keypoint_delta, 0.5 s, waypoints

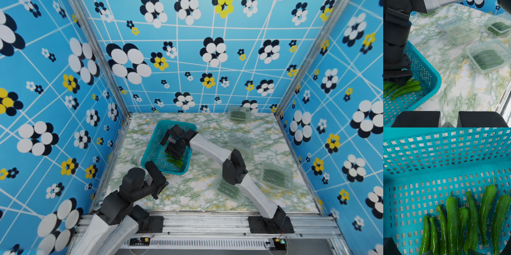R -92 836 480, -48 86 16, 31 0 95, 50. L -119 701 255, 66 52 55, 63 1 -77, 0. Camera 875, -1 77 64, 100 1 0

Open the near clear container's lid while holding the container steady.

R500495501496498495498498504 L500500500500500500500500500
